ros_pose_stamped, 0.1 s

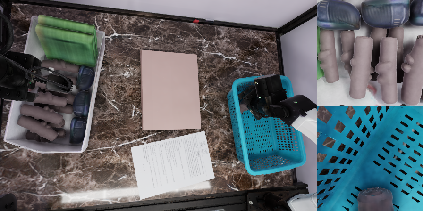R 405 -324 41, 27 -28 -92, -76 -65 -3, 76. L 415 407 170, 5 -12 -99, -99 14 -6, 51. Camera 289 202 702, 13 -22 -97, -2 -98 22
right_pose: {position: {x: 0.4051, y: -0.3241, z: 0.0415}, orientation: {x: 0.889, y: -0.414, z: 0.185, w: 0.070}}
right_gripper: {position: 0.0756}
left_pose: {position: {x: 0.4152, y: 0.4073, z: 0.1705}, orientation: {x: 0.655, y: -0.753, z: 0.059, w: 0.020}}
left_gripper: {position: 0.0509}

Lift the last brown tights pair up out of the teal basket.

right_pose: {position: {x: 0.4042, y: -0.3276, z: 0.0294}, orientation: {x: 0.892, y: -0.404, z: 0.188, w: 0.082}}
right_gripper: {position: 0.0757}
left_pose: {position: {x: 0.4179, y: 0.3991, z: 0.1796}, orientation: {x: 0.653, y: -0.752, z: 0.087, w: 0.027}}
left_gripper: {position: 0.0502}
